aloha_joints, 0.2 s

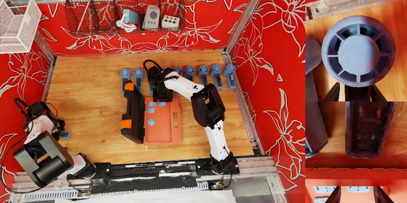R joints 36 126 100 -62 0 36, 350 -58 31, 2 1 -100, -2 -100 -1, 48. L joints 37 78 40 -39 -13 -41, 176 482 36, 4 30 -95, 99 -17 -1, 47. Camera -103 5 888, 47 -1 -88, -3 -100 0
[0.647, 1.361, 0.696, -0.685, -0.230, -0.713, 0.49, 0.622, 2.203, 1.742, -1.081, -0.007, 0.634, 0.51]

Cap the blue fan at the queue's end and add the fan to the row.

[0.649, 1.378, 0.693, -0.663, -0.215, -0.717, 0.49, 0.622, 2.213, 1.726, -1.078, -0.014, 0.634, 0.51]
